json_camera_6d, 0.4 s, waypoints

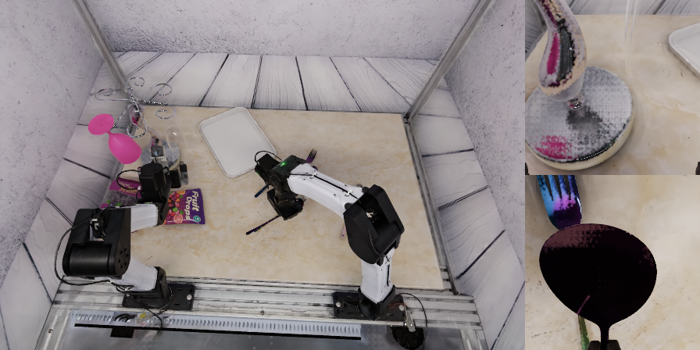R 66 121 921, 1 53 85, 51 73 -46, 4. L -324 -31 977, -13 -56 82, 99 -6 11, 93. Camera 927, 0 -51 -86
{"right": {"position": [0.066, 0.121, 0.921], "rotation": [0.863, -0.434, 0.258, 0.505, 0.728, -0.464], "gripper": 0.004}, "left": {"position": [-0.324, -0.031, 0.977], "rotation": [0.011, -0.828, -0.561, 0.991, -0.065, 0.115], "gripper": 0.093}}

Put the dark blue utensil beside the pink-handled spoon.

{"right": {"position": [0.067, 0.113, 0.913], "rotation": [0.864, -0.434, 0.256, 0.504, 0.737, -0.450], "gripper": 0.000}, "left": {"position": [-0.324, -0.031, 0.977], "rotation": [0.011, -0.828, -0.561, 0.991, -0.065, 0.115], "gripper": 0.093}}
